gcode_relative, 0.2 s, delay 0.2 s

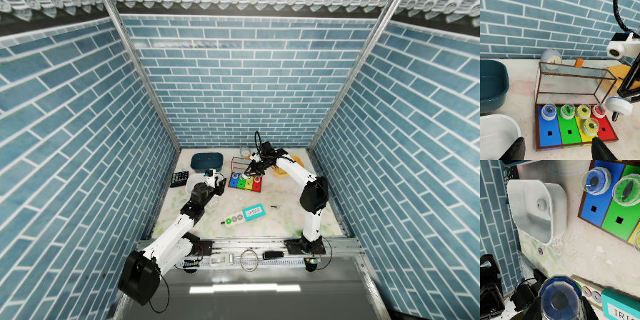R 361 3 190, -5 73 -68, 3 -68 -73, 30. L 307 159 214, 86 -44 -25, -38 -89 26, 54. Camera -107 61 891, 63 -1 -77, -1 -100 1

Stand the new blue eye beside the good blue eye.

T1 G91 G1 X3.1 Y14.8 Z-9.6 A-4.4 B-6.5 C2.6 S19.5
T2 G91 G1 X0.2 Y0.0 Z0.4 A0.0 B0.0 C0.0 S55.5
